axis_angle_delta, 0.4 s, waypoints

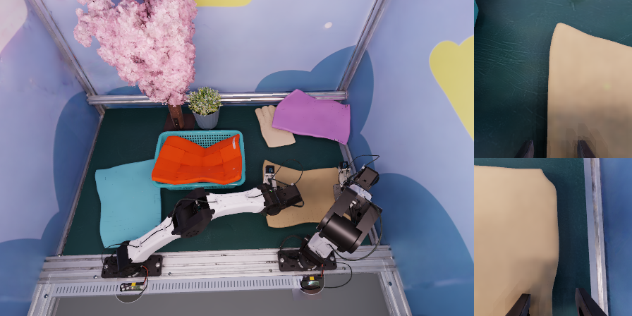R 250 -498 33, 47 -24 -85, -3 -97 25, 41. L 266 -183 37, 70 -3 -71, -5 -100 -1, 41. Camera -189 -40 984, 54 -3 -84, -4 -100 1

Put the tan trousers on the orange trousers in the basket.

right position: -0.3 0.2 -0.6; rotation: 0.24 -0.47 0.85 0.7; gripper: 2.0
left position: 0.1 0.0 -1.0; rotation: 0.09 -0.03 1.00 0.6; gripper: 1.9
